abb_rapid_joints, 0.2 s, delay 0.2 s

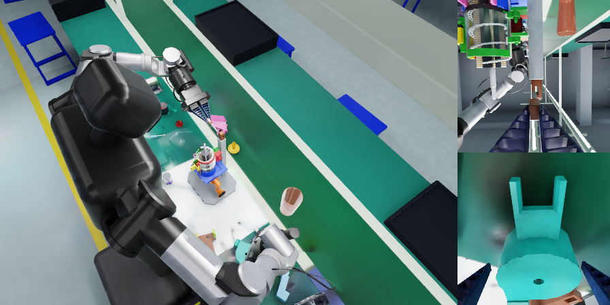R joints -35 -72 61 -85 -97 57 -22, 243 -337 31, -14 22 -97, -85 -53 0, 103. L joints -32 69 -32 -93 144 63 1, 357 109 321, 2 -93 -36, 100 2 1, 12. Camera 26 -536 1228, 29 45 -84, 83 -55 0
T_ROB_R: MoveAbsJ [-35.3,-72.0,61.2,-84.6,-96.9,57.1,-21.6], vmax, fine, tool0;
T_ROB_R: g_MoveTo 102.9;
T_ROB_L: MoveAbsJ [-32.2,69.3,-32.2,-93.5,144.5,62.5,0.7], vmax, fine, tool0;
T_ROB_L: g_MoveTo 11.6;

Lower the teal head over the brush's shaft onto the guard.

T_ROB_R: MoveAbsJ [-35.0,-71.2,61.7,-84.2,-95.8,56.4,-21.2], vmax, fine, tool0;
T_ROB_R: g_MoveTo 66.8;
T_ROB_L: g_MoveTo 0.0;
